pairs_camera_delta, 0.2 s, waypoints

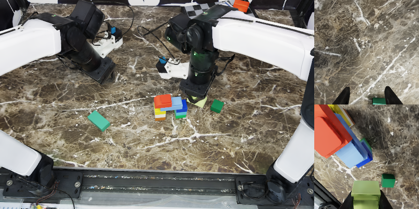R 105 -24 688, 2 53 84, 47 -75 47, 30. L -155 -90 732, 19 25 95, 80 52 -30, 49. Camera 689, 0 -52 -86

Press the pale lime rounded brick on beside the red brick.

R: position x=-36 y=-8 z=-8 rotation rx=+0.7 ry=-17.1 rz=-26.2 grip=-30 | L: grip=+1
